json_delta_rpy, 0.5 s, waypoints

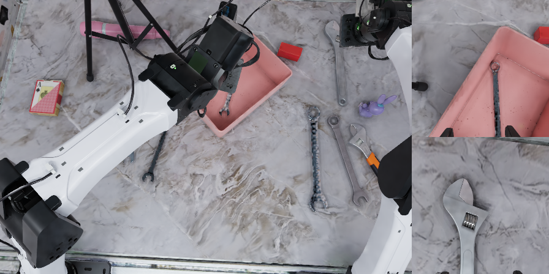R 583 -338 103, 50 -15 -85, 0 -98 18, 44. L 457 -19 166, 64 -15 -75, -24 -97 -1, 40. Camera 138 -12 732, 26 2 -96, 5 -100 -1

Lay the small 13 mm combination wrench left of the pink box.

{"right": {"position": {"x": 0.1, "y": -0.2, "z": 0.0}, "rotation": {"roll": 0.0, "pitch": 0.0, "yaw": -0.1}, "grip": 0.48}, "left": {"position": {"x": 18.3, "y": -31.7, "z": -34.5}, "rotation": {"roll": -0.6, "pitch": 3.8, "yaw": -0.3}, "grip": 0.44}}
